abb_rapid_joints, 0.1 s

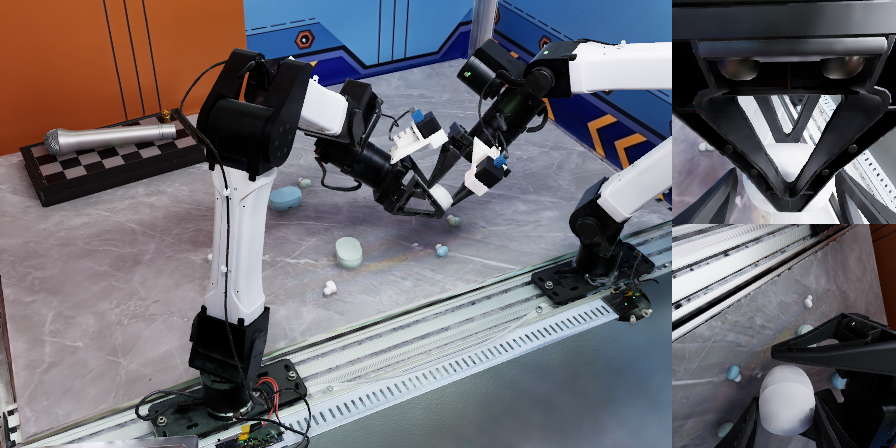R joints 34 58 42 -47 -30 -108, 147 -103 136, 6 65 -76, 49 64 59, 41. L joints -49 106 68 -28 57 43, 151 -83 116, -48 -72 -51, -88 39 27, 76. Camera -623 446 790, 71 -34 -61, -42 -91 0
T_ROB_R: MoveAbsJ [33.6,58.0,41.8,-46.5,-30.0,-107.8], vmax, fine, tool0;
T_ROB_R: g_MoveTo 40.8;
T_ROB_L: MoveAbsJ [-49.3,105.8,68.3,-28.2,56.7,43.2], vmax, fine, tool0;
T_ROB_L: g_MoveTo 75.8;

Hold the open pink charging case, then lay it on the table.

T_ROB_R: MoveAbsJ [33.6,58.0,41.8,-46.5,-29.9,-107.8], vmax, fine, tool0;
T_ROB_R: g_MoveTo 36.1;
T_ROB_L: MoveAbsJ [-49.2,104.7,67.8,-28.3,55.9,43.5], vmax, fine, tool0;
T_ROB_L: g_MoveTo 75.7;
